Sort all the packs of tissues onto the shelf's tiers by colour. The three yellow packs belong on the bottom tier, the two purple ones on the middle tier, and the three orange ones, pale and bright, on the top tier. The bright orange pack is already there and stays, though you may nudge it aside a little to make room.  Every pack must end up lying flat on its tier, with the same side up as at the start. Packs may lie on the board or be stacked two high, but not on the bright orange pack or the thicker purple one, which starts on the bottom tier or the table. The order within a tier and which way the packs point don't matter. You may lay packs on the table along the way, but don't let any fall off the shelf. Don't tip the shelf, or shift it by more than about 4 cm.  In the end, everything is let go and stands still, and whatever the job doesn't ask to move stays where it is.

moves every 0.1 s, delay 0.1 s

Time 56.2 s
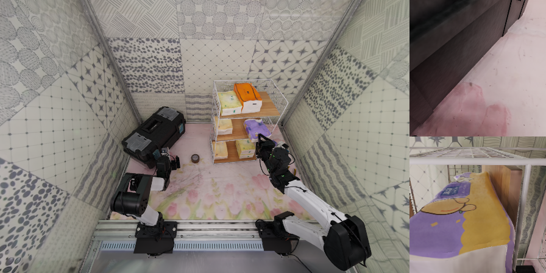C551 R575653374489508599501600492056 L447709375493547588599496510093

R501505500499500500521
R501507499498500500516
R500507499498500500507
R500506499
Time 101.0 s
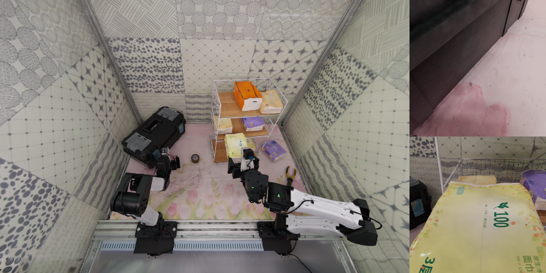C551 R540644340484515597599498517080 L447709375493547588599496510093

R506524501501501508490
R508533501501502508490
R507524501501502507490
R506523501501501508490
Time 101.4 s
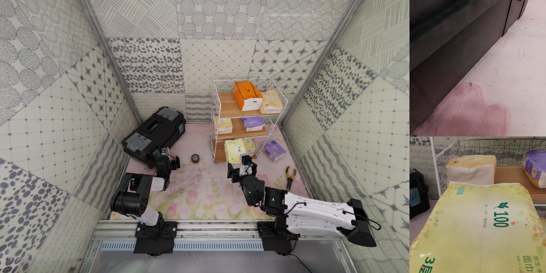C551 R541656340484516597599498517080 L447709375493547588599496510093

R504523502502501509490
R505534501501501508490
R503539503501500507490
R500538506502499507490
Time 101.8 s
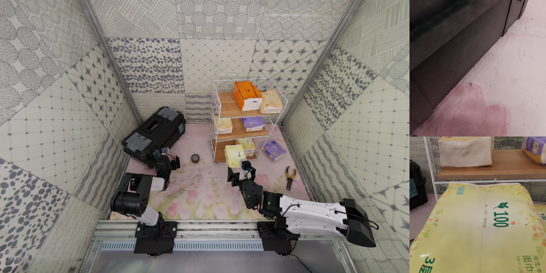C551 R543667340484516597599501516080 L447709375493547588599496510093

R499534508502498508490
R497528516503498508490
R495521523504498507490
R493517528505497506490
